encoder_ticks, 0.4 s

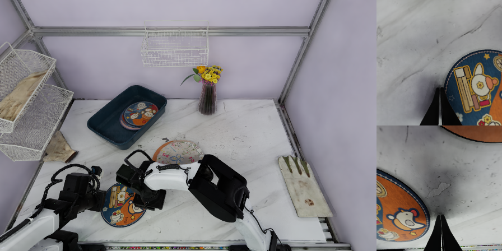R joints 65 122 86 -52 -1 75, 165 65 13, 1 4 -100, -17 -98 -4, 0. L joints -11 50 11 -19 -1 0, 203 266 14, 52 -9 -85, -17 -99 0, 0. Camera -129 -74 824, 64 1 -76, 0 -100 0
2784,3432,3026,1461,2036,2900,0,1927,2616,2169,1832,2035,2043,0

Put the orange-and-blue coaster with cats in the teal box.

2786,3450,3036,1466,2037,2902,16,1928,2618,2165,1819,2034,2045,0
